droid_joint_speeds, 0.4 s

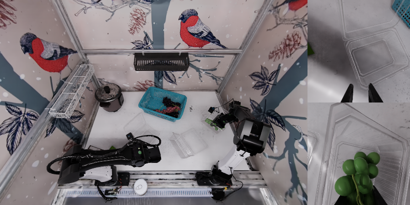R joints -24 105 74 -55 -25 -71, 344 -383 71, 24 35 -90, 74 -67 -7, 28. L joints -75 72 48 -66 -39 -107, 151 148 126, 62 16 -77, 47 -86 20, 19. Camera -126 53 880, 64 0 -77, 0 -100 0

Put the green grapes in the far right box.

[0.02, -0.03, -0.22, 0.21, 0.00, 0.02, 0.76, 0.00, 0.00, 0.00, 0.00, 0.00, 0.00, 0.78]
